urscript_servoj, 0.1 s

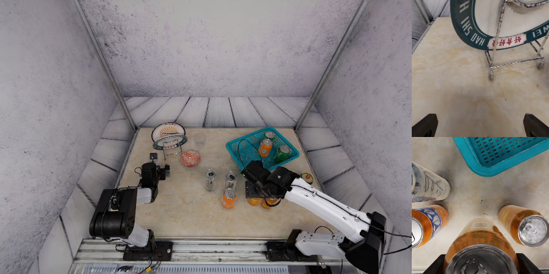R joints 47 72 65 -70 17 45, 202 -163 178, 35 -4 -94, -2 -100 3, 65. L joints 1 88 24 35 -5 0, 384 325 81, 87 9 -48, 8 -100 -6, 88. Camera -125 53 898, 66 1 -75, 0 -100 -1
servoj([0.8175, 1.2522, 1.1263, -1.2252, 0.2881, 0.7853]) # right
rq_move(66) # right
servoj([0.0116, 1.5326, 0.4212, 0.6032, -0.0892, 0.0084]) # left
rq_move(0) # left

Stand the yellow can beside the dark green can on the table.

servoj([0.8403, 1.2019, 0.9727, -1.0184, 0.3255, 0.7887]) # right
rq_move(81) # right
